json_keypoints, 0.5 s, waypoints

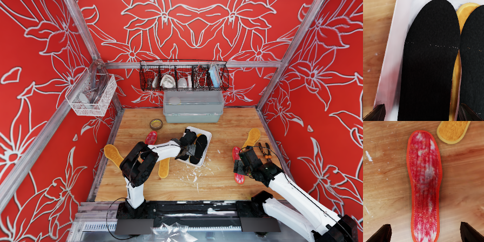R 194 -269 93, 49 -10 -86, -20 -98 1, 79. L 345 49 46, 51 -11 -85, -23 -97 -1, 82. Camera -133 76 886, 64 0 -77, -1 -100 0
{"right": {"points": [135.1, -256.8, 196.1, 204.0, -221.0, 92.2, 184.7, -317.6, 92.8]}, "left": {"points": [283.4, 62.9, 148.1, 333.3, -0.2, 45.5, 356.3, 98.9, 46.2]}}

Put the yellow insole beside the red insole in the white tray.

{"right": {"points": [135.1, -256.8, 196.0, 203.9, -220.6, 92.0, 184.5, -318.0, 92.7]}, "left": {"points": [198.1, 158.8, 198.4, 253.2, 101.2, 95.3, 265.6, 202.2, 95.7]}}
